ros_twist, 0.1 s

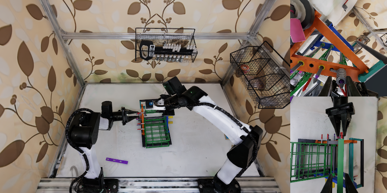R 312 2 255, 28 51 -81, 92 10 38, 19. L 365 119 123, 18 -98 -11, 70 5 71, 22. Camera -130 63 898, 63 0 -77, 0 -100 0

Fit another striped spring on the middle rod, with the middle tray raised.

right_twist: {linear: {x: 0.067, y: -0.061, z: 0.092}, angular: {x: -0.07, y: -0.37, z: -0.04}}
right_gripper: {position: 0.019}
left_twist: {linear: {x: 0.007, y: 0.085, z: -0.016}, angular: {x: 0.16, y: -0.11, z: 0.14}}
left_gripper: {position: 0.022}
